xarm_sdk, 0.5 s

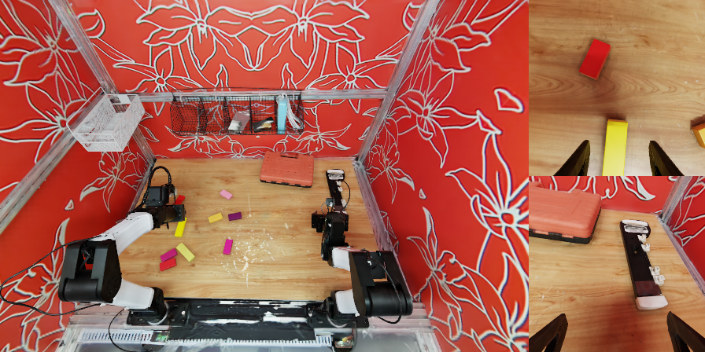R 353 -324 86, 88 -17 -44, -11 -98 15, 93. L 358 314 83, 54 4 -84, 9 -100 1, 52. Camera -121 -82 899, 64 3 -77, 1 -100 -2
right.set_servo_cartesian([353.0, -323.7, 85.9, 161.6, -62.4, 9.9])
right.set_gripper_position(849)
left.set_servo_cartesian([358.2, 313.8, 82.7, 179.4, -32.8, 5.4])
left.set_gripper_position(478)

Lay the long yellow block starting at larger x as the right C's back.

left.set_servo_cartesian([328.5, 315.6, 55.9, 180.4, 0.2, 0.1])
left.set_gripper_position(477)
